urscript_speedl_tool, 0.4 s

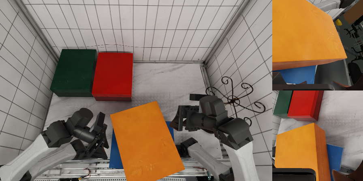R 193 661 171, -49 77 41, 87 46 18, 71. L -126 724 66, 80 50 -32, 6 -60 -80, 58. Camera 959, 1 89 46, 100 -1 0

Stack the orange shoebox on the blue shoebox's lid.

speedl(in_tool([0.000, 0.000, 0.000, 0.00, 0.00, 0.00]), a=5) # right
rq_move(12) # right
speedl(in_tool([0.001, 0.000, 0.000, 0.00, 0.00, 0.01]), a=5) # left
rq_move(0) # left
